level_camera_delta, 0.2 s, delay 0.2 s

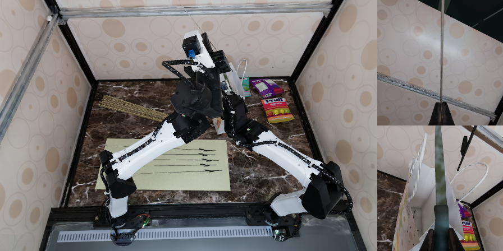R 164 681 563, 11 28 95, 89 -46 3, 17. L 40 368 489, -6 -34 94, 92 -39 -8, 1. Camera 985, 0 85 53, 100 0 0

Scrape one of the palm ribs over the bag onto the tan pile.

R506486495500503500483 L509552528499499498499
